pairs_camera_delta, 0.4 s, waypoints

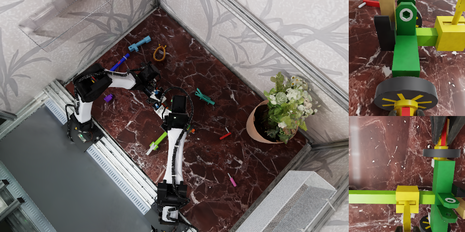R -14 35 1040, -16 6 99, 69 -71 16, 8. L -47 -48 1167, 67 70 23, -68 71 -17, 17. Camera 1166, 0 -21 -98

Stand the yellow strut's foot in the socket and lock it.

R: position x=+3 y=+0 z=+5 rotation rx=+0.0 ry=-0.4 rz=+0.4 grip=-8 | L: grip=-17
